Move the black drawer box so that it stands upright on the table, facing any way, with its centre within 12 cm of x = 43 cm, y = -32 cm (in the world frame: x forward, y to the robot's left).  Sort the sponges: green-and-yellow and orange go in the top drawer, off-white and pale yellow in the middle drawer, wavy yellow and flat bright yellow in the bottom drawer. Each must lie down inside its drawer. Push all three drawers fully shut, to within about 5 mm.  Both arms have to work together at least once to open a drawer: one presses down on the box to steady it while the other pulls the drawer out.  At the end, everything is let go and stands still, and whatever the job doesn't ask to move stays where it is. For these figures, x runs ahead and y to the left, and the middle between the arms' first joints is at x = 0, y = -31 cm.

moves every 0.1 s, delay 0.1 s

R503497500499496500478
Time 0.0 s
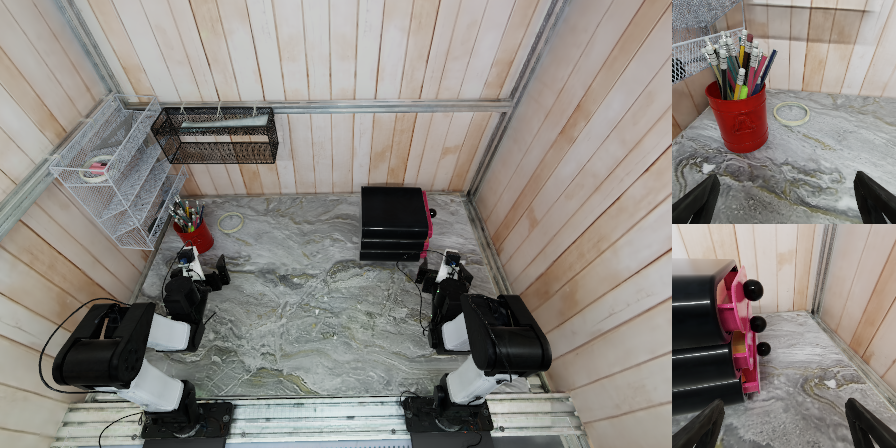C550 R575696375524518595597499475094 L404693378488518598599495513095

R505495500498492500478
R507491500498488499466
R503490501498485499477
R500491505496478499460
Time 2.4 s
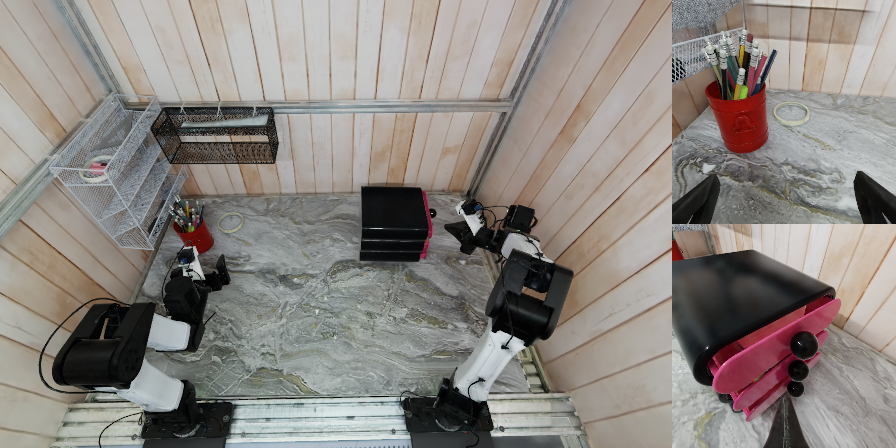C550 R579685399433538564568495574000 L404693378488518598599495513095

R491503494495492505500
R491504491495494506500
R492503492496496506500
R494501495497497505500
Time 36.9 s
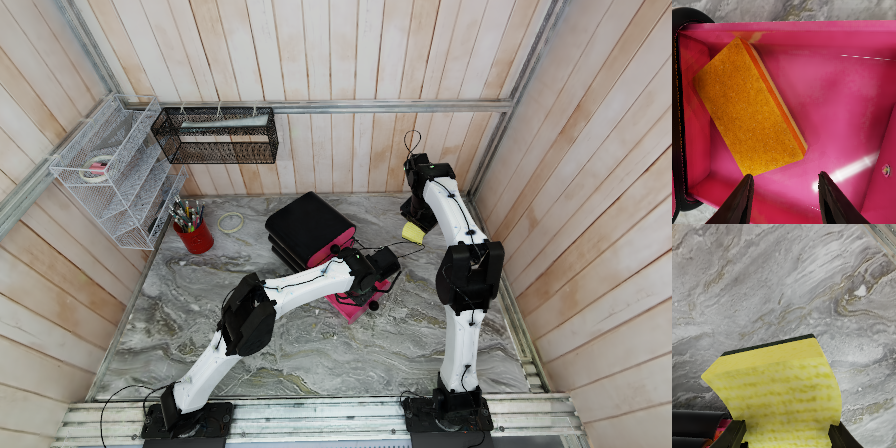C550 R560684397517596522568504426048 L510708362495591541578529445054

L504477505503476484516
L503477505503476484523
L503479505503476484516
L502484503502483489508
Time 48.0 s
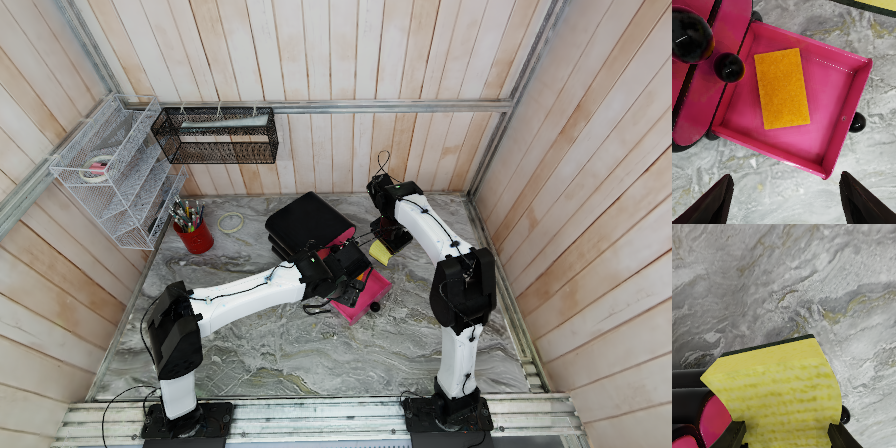C550 R539688385510598519557510419048 L503689353517588544592502460075

R541497527499491493500 L504525522497486506500
R538497525499491493500 L502524521497487506500
R537498523499491493500 L499523518498488506507
R533500520499491493500 L496522515498490507507
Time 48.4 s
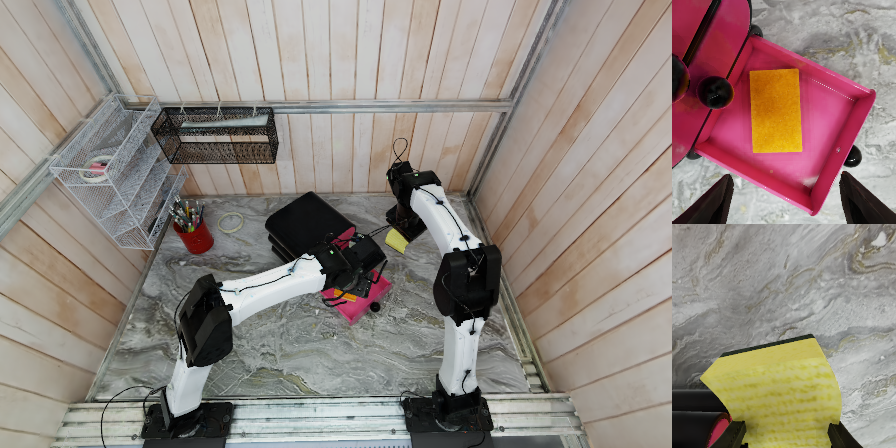C550 R550684392513597522562510422048 L509693359512589544595502469078

R529501519498492494500 L494520513498491507500
R525503517498493494500 L494519511498492507500
R521504515498494495500 L492519510498493507500
R516506509497496496500 L490518507498494506500
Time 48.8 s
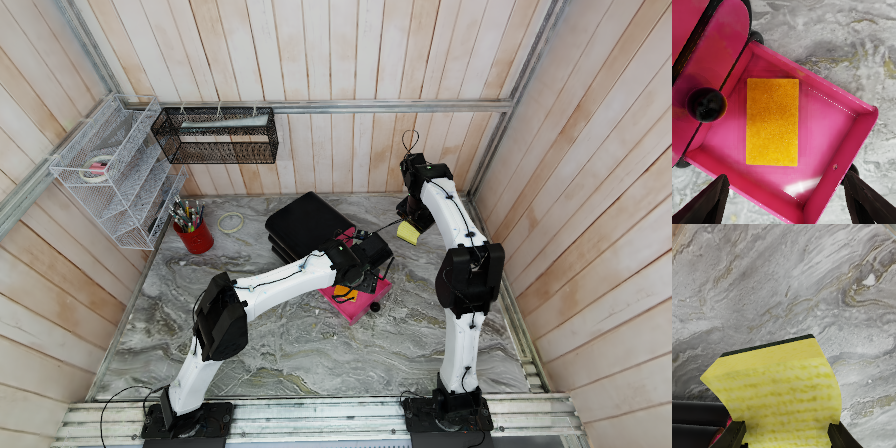C550 R557682397515596524566508426048 L511695362510589544596503474082

R511507506497497497500 L490519508498494506500
R508508505498498497500 L492519509498493507500
R507508504498498498500 L494520511498493507500
R507508505498499498500 L494521511498493507500
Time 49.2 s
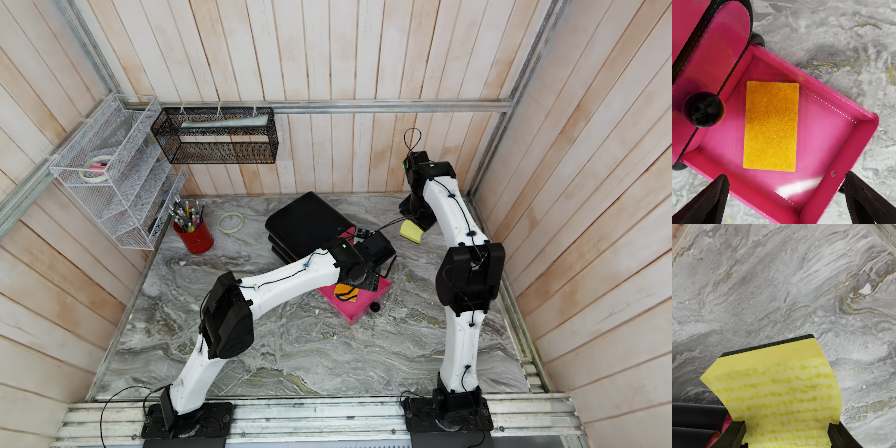C550 R558682398515596524568507427047 L513695364509589544597502476082

R507508504498499498500 L491522509498493507500
R506507504 L491521510498493507500
R504504503 L490520508498494507500
R502501502 L489518507498495507500
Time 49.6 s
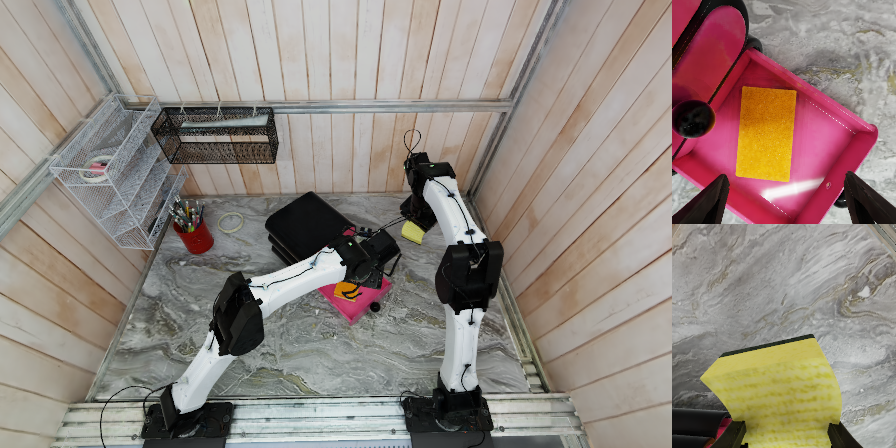C550 R560684398517596522568505427047 L514697365507590544598503480082

R500499502 L486518504498496507500
L487517504499496506500
L487517504499497506500
L488517504499497506500
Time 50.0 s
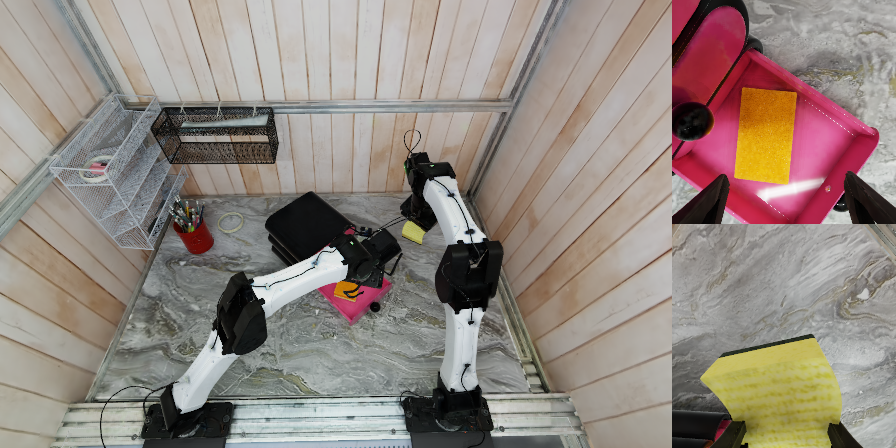C550 R560684399517596522569505427047 L514697366506590544598503481082

L489516503499497506500
L491514501498498505500
L494510499499499504500
L497504499
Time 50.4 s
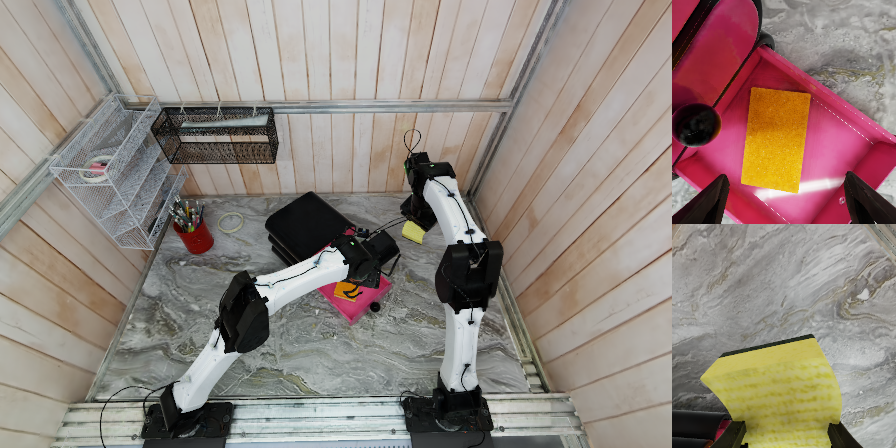C550 R560684399517596522569505427047 L511701367500590543598508483082

hold
hold
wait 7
L499502502501503497500
L498504505503506496500
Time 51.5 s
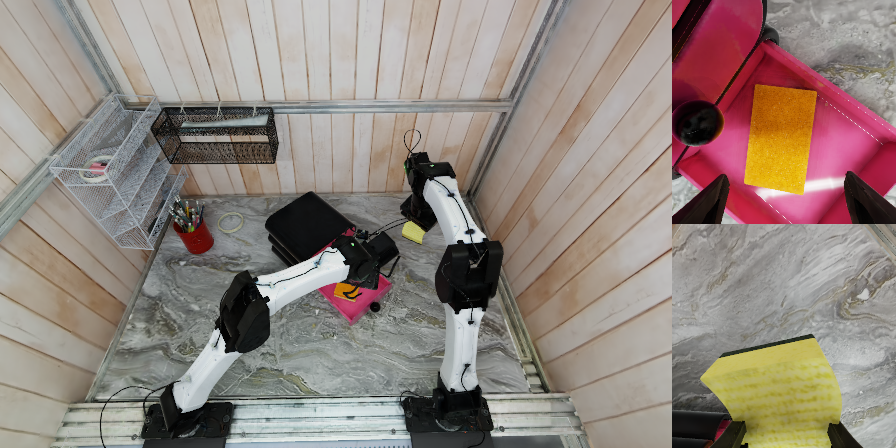C550 R560684399517596522569505427047 L511702367499590543598509483082

L497504508505509494500
L502490514508510489500
L508486517510511484500
L512491518511511483500
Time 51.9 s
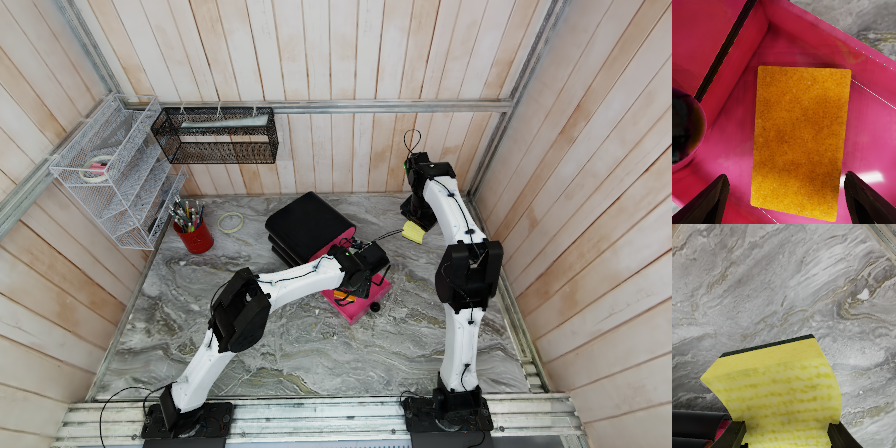C550 R560684399517596522569505427047 L505712367500590543597511477082

L514502514509509486500
L517510511507507488500
L518509509506505490500
L515511508504504491500
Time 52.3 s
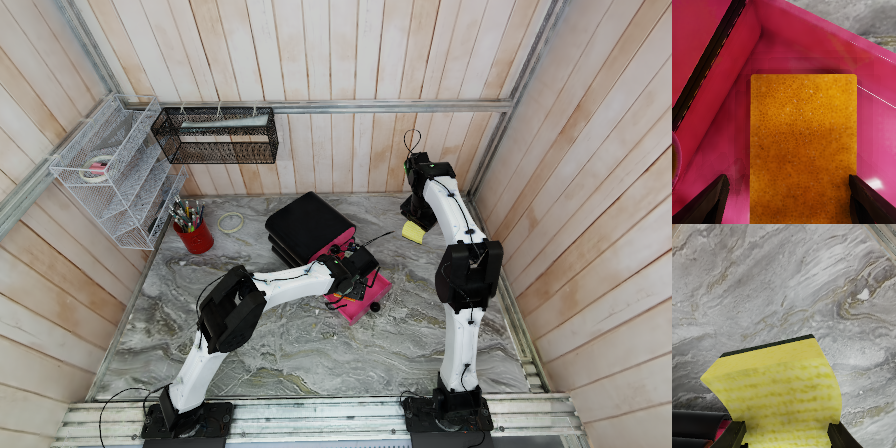C550 R560684399517596522569505427047 L505718369508588547596506472082

L513506506503503493500
L510504504502502495500
L507502503501502496500
L506502502500502497500
